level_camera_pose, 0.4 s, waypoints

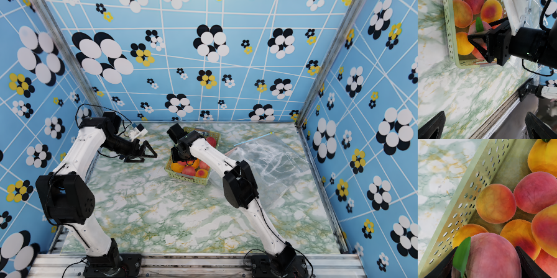R -126 811 552, -22 91 34, 96 13 26, 62. L -247 682 464, 67 74 5, 73 -65 -21, 92. Camera 904, 0 77 63, 100 0 0
R468703388478591534596513526062 L438671366567574505573435479092

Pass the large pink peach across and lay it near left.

R460684382440565546576530557057
